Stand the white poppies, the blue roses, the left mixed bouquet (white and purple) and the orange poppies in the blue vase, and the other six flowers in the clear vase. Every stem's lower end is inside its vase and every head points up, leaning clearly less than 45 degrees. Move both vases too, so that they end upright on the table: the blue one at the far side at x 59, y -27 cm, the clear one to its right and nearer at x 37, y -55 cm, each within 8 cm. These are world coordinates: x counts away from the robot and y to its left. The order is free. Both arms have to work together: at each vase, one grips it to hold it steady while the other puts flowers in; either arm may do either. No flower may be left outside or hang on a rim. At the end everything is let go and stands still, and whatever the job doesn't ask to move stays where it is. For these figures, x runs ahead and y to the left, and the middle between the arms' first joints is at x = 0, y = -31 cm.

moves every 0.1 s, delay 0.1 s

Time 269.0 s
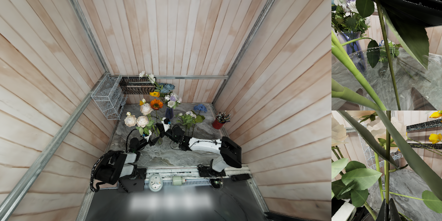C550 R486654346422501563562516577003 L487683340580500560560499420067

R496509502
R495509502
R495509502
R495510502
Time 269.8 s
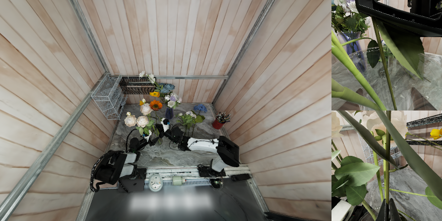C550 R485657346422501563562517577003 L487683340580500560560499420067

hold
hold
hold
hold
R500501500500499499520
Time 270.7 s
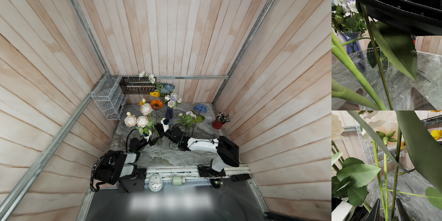C550 R484657346422501562562517577021 L487683340580500560560499420067

hold
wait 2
R522499486
R544497472
R565493464497501499500
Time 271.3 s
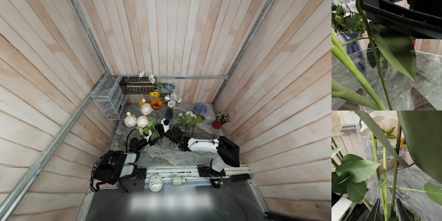C550 R487659344422503562562517577021 L487683340580500560560499420067

R571481465497502502500
R574487487489508500500
R575507505480512495500
R572527526470516490500
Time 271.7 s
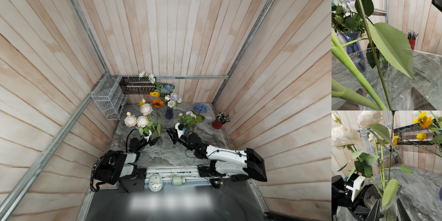C550 R510652334423502564563521575021 L487683340580500560560499420067

R569541535463516487500
R563544538459515487500
R560539535459514489500
R557539532459513491500
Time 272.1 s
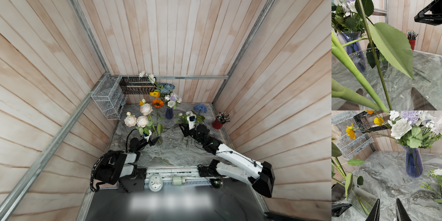C550 R534659350441530575580533550021 L487683340580500560560499420067

R555542529459513492500
R554545527460512493500
R554544525462512494500
R552543524464512495500
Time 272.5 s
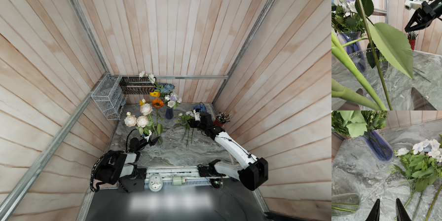C550 R555672365460563566591539518021 L487683340580500560560499420067

R551542524465512494500
R550541524467512494500
R551541525467512494500
R553541524467513493500
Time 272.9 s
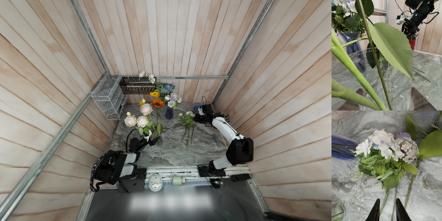C550 R572686378475585545593534488021 L487683340580500560560499420067

R554541524467513493500
R537528509476508494500
R521514493484504496500
R507501482491500497500
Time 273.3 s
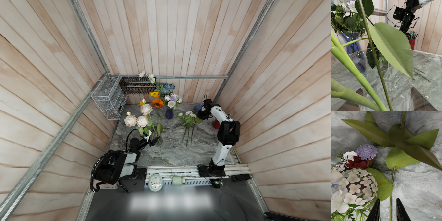C550 R587699389484596524591524467021 L487683340580500560560499420067

R502493488496499498500
R501492493
R501492494
R501492496
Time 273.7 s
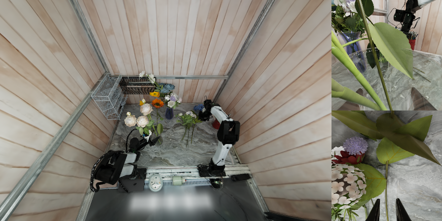C550 R588701386485597518591521465021 L487683340580500560560499420067

R500492498
R500493500
R500494500
R500495501
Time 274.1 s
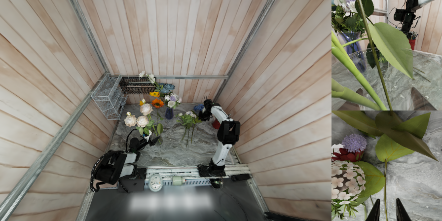C550 R589700385486597517592520466021 L487683340580500560560499420067

R500498501
hold
hold
hold
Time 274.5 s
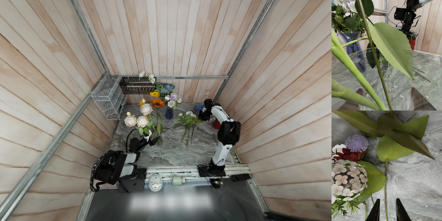C550 R589698385486597518592520466021 L487683340580500560560499420067

R500510502500501502500
R500520503501502504500
R500529504502503506500
R500535503501503507500
R499534506502504508500
R500533510503504508500
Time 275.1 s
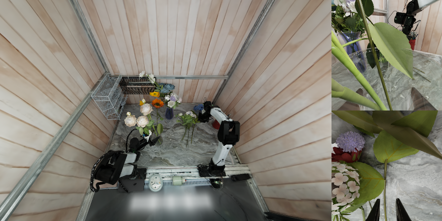C550 R588705385483597519591522466021 L487683340580500560560499420067

R499537509503504508500
R498540508501504508500
R498535506500504506500
R494532507499504505500
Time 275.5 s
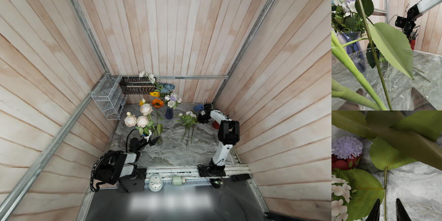C550 R588711387479595524590528466021 L487683340580500560560499420067

R491529507498503504500
R490528506497503504500
R491530504496502503500
R491528502496502503500
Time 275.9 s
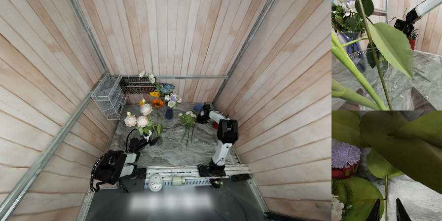C550 R587715389478594525589530464021 L487683340580500560560499420067

R493526502497502503500
R494525502497502503500
R495526501497502503500
R494528500496502503500
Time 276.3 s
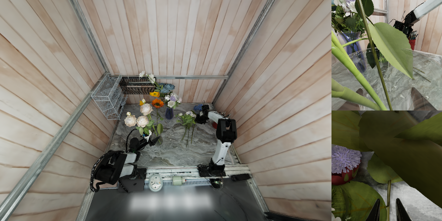C550 R586718391478594526588530465021 L487683340580500560560499420067

R494526498496502503500
R495524497496502503500
R496522496496502502500
R497521495495501502500
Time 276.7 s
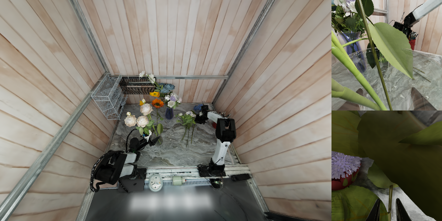C550 R585719392478594527588531465021 L487683340580500560560499420067

R497522493495501502500
R497522493495501502500
R497519493495501502500
R498511496497501502500
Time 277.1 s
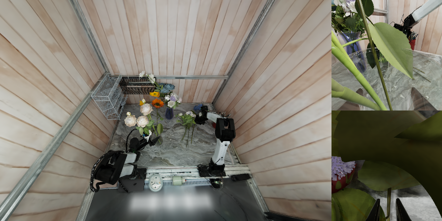C550 R585723391477594524588531463021 L487683340580500560560499420067

R499503500
R499503500
R499503499499500501478
R499503499499500501478
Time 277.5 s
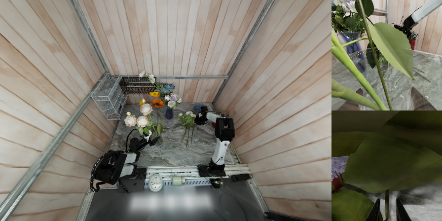C550 R584724391477594524587531462014 L487683340580500560560499420067

R500502499499500500493
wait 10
R509477493
R519452488
R520428483503499501497
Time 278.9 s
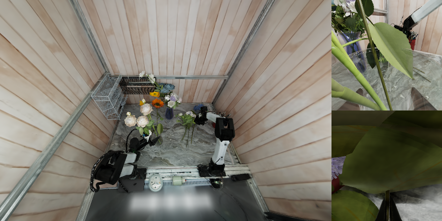C550 R584723390476594522587531462004 L487683340580500560560499420067

R519407478507498501497
R506394478516494501497
R492390480523491502497
R481395479527489503497
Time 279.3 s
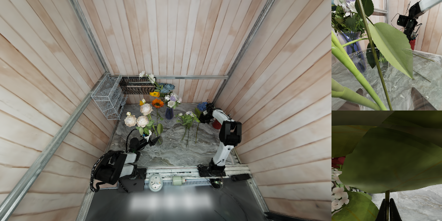C550 R589703384474594524586533462004 L487683340580500560560499420067

R473403476528488503497
R467411474528486503497
R465414473529486503497
R465414474530487504497
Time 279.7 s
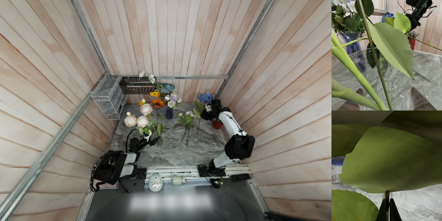C550 R581676377468584543588544481004 L487683340580500560560499420067

R465413474532487504497
R463412474533487504497
R463410475534488504497
R462409475536488505497
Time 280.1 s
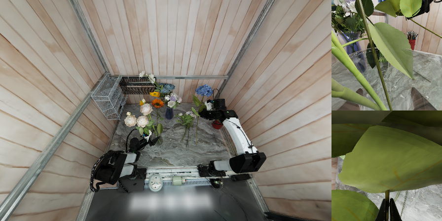C550 R569655368457571556587549504004 L487683340580500560560499420067

R462404475538489506497
R461400474540490507497
R461397472541491508497
R461398469542493509497
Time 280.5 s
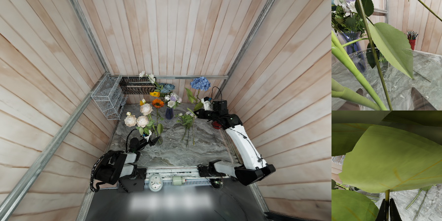C550 R554636360445554563582548530004 L487683340580500560560499420067

R462401468542494510497
R462404465541495511497
R464404465541496513497
R462406466542497514497
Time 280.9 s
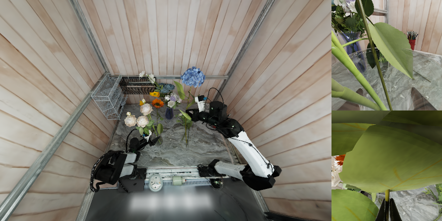C550 R534619348431533564572540557004 L487683340580500560560499420067

R461408468541498515497
R455421480538499516497
R449435491533501516497
R448459508525504514497
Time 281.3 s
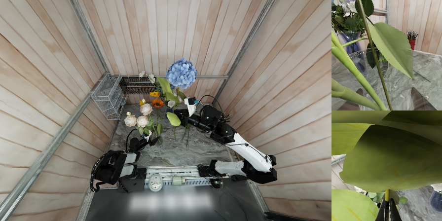C550 R512605337421511560561524576004 L487683340580500560560499420067

R450473517519506513497
R454481523514507514497
R454483524512506515497
R476469514511505516497
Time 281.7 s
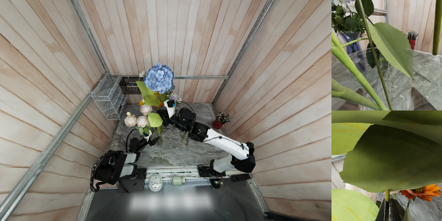C550 R488613343421506561561515578004 L487683340580500560560499420067

R497456505510504516496
R511451497509503516496
R514450495508502515496
R514450495508502515497
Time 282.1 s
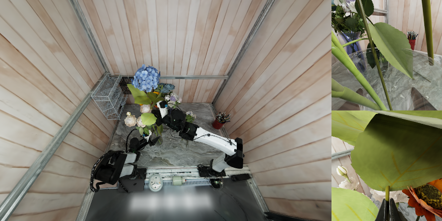C550 R482617346422504562562513577004 L487683340580500560560499420067

R514450495508502515497
R514451495508502515497
R513454495507501514497
R512460496506501512497
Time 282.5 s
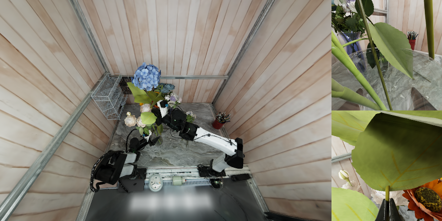C550 R482613346422500563563514577004 L487683340580500560560499420067

R510472496504500509497
R505491498501500503497
R498509501
R493519503497500494497
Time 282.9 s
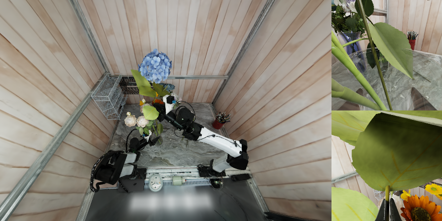C550 R487599344424484563561517578004 L487683340580500560560499420067

R493521503497500494497
R493520503497500494497
R493519503497500495497
R494517503497500495497
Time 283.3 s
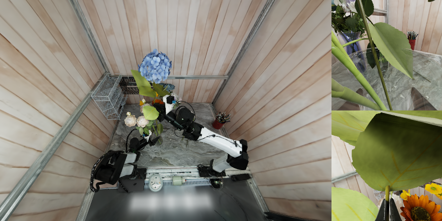C550 R486600344424485563561517577004 L487683340580500560560499420067

R494515503498500496497
R496511502
R498506501
hold
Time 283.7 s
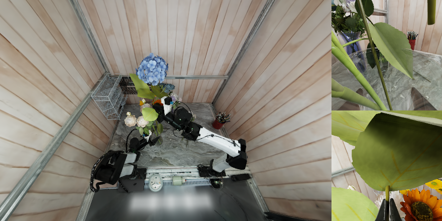C550 R485604345423490563562516577004 L487683340580500560560499420067

R501497500
R501497500
R501497500
R501497499
R506496499504501508497
R511496498508502515497
R515505496510503519497
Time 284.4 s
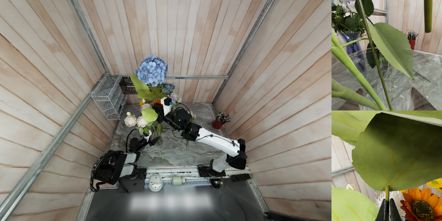C550 R484607346424489564562516577004 L487683340580500560560499420067

R520502494512503522497
R522497491511503521497
R521494489510502519497
R519490489508501516497
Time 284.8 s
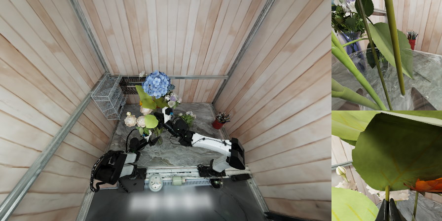C550 R485623346426481565562518576004 L487683340580500560560499420067

R516497489507501513497
R514505490506501511497
R512509491505501509497
R509516493504501508497
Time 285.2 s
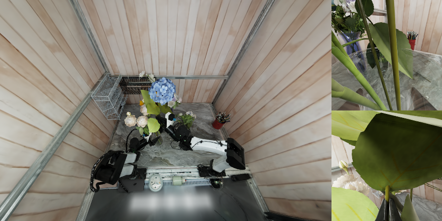C550 R488629343428474565561521576004 L487683340580500560560499420067

R506522495503501507497
R503524497502500506497
R502528498502500505497
R502525498502500506497
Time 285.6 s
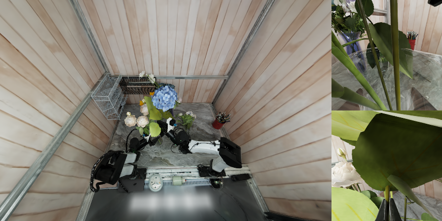C550 R489640342429472565561522576004 L487683340580500560560499420067

R502522497501500507497
R502511497501500507497
R502506498501500507497
R503503499501500507497
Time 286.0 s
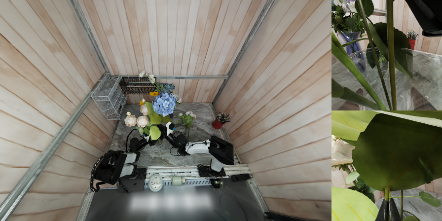C550 R489650342430471565561523576004 L487683340580500560560499420067

R502508500501500505497
R500511500500500503497
R500509500
R500506500
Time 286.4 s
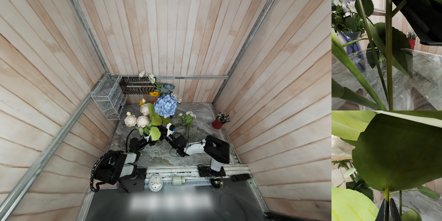C550 R489653342431469565560525576004 L487683340580500560560499420067

R500506499500500503497
R500507499
R500509499
R500506499
